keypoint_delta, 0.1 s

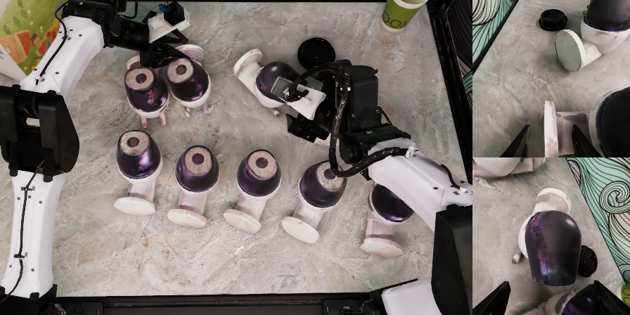R 150 724 416, -36 62 70, 44 -55 71, 88. L -97 758 550, 81 57 14, 13 6 -99, 44. Camera 828, 2 93 37, 100 -2 0

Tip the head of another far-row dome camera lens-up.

R500500500502497503498503497 L500497502500504497497503506
